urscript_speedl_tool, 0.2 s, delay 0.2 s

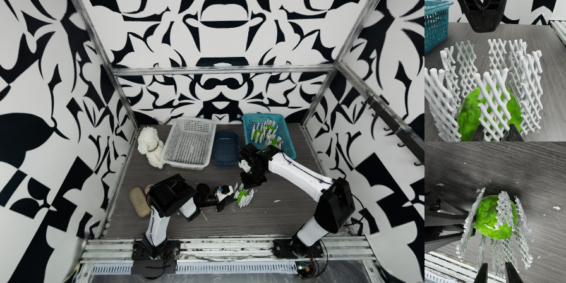R 159 774 359, -17 98 -5, 93 18 31, 18. L 103 853 338, 96 22 19, 20 0 -98, 18. Camera 907, 0 78 63, 100 0 0

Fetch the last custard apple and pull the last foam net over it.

speedl(in_tool([-0.013, 0.033, 0.007, 0.01, -0.03, 0.11]), a=5) # right
rq_move(206) # right
speedl(in_tool([0.000, 0.000, 0.000, 0.00, 0.00, 0.00]), a=5) # left
rq_move(216) # left
